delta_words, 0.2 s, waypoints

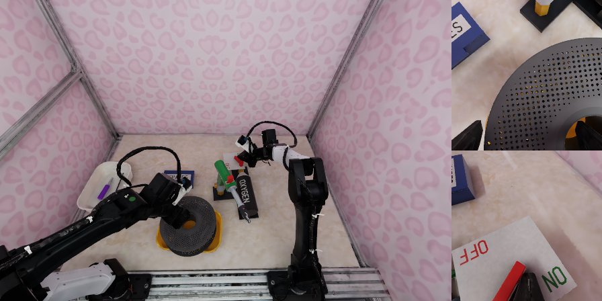R 90 745 618, -75 58 30, 37 0 93, 2. L -153 690 321, 30 88 37, 78 0 -63, 93. Camera 828, 2 75 66, 100 -3 0

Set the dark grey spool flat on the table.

R left 24 down 2 near 28 tipnear 2 ccw 15 tipleft 1 close 1 L left 4 down 9 near 1 tipleft 1
